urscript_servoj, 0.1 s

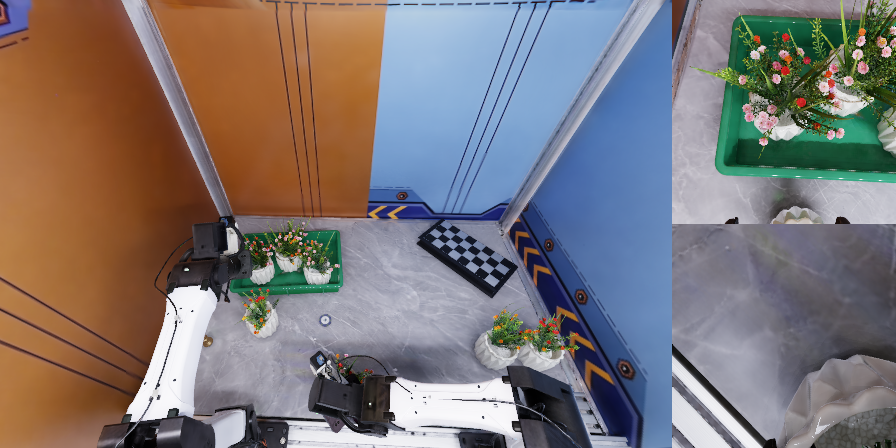R joints 83 104 69 -32 11 38, 85 100 72, 25 35 -90, 68 -73 -9, 11. L joints 8 74 74 -48 0 0, 346 355 258, 65 9 -75, 14 -99 1, 43. Camera -65 74 852, 68 4 -73, 4 -100 -1
servoj([1.4488, 1.8136, 1.2079, -0.5568, 0.1947, 0.6703]) # right
rq_move(225) # right
servoj([0.1404, 1.2924, 1.2862, -0.8425, 0.0049, -0.0001]) # left
rq_move(139) # left

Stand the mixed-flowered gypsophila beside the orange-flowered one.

servoj([1.4351, 1.7478, 1.2548, -0.7018, 0.1918, 0.6629]) # right
rq_move(255) # right
rq_move(137) # left
